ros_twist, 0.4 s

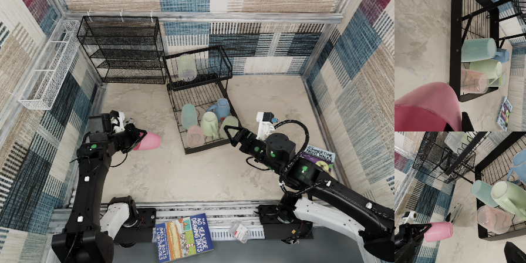R 221 -96 278, 76 60 -25, 20 -57 -80, 89. L 264 236 211, 60 -49 -63, 21 -66 72, 7. Camera -156 28 920, 51 0 -86, -2 -100 -2

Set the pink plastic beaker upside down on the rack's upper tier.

right_twist: {linear: {x: -0.014, y: 0.037, z: 0.004}, angular: {x: 0.44, y: 0.20, z: -0.16}}
right_gripper: {position: 0.089}
left_twist: {linear: {x: 0.002, y: -0.119, z: 0.061}, angular: {x: -0.47, y: -0.11, z: -0.06}}
left_gripper: {position: 0.000}
